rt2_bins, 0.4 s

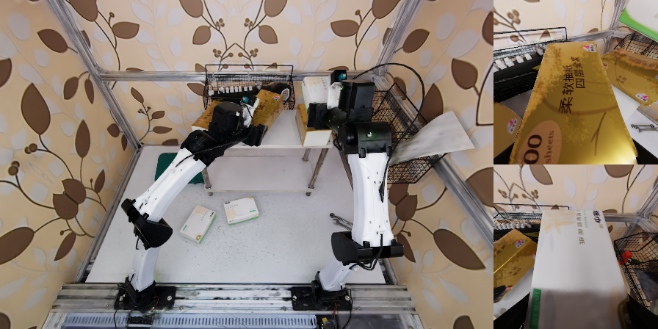R 413 -282 482, 91 4 -41, 4 -100 -1, 80. L 441 -80 406, 77 -53 -35, -57 -83 0, 76. Camera -140 -59 887, 65 1 -76, 0 -100 -1

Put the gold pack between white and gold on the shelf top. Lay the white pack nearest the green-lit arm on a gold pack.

0 131 128 119 128 129 128 51 130 127 117 129 129 128 59
